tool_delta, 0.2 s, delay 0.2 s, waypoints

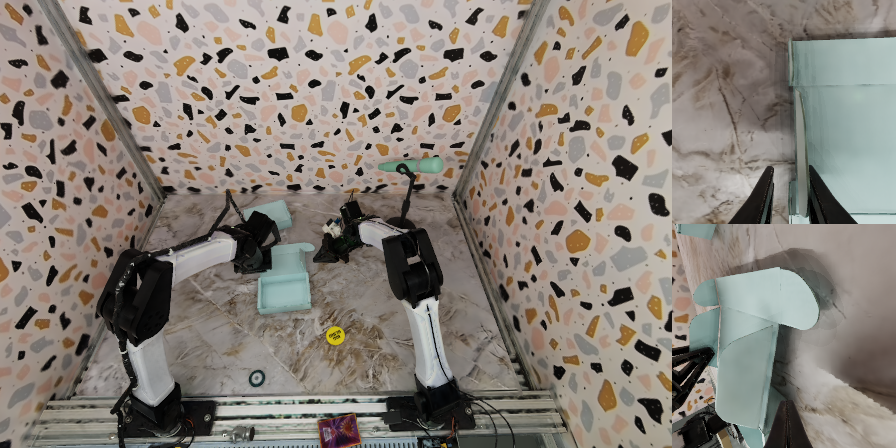R -49 815 564, -76 65 -4, 65 76 6, 0. L -228 801 522, -5 94 34, 99 1 14, 22. Camera 858, 1 75 66, 100 -1 0

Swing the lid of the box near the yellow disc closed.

R497516513500500498500 L528507452496508498501
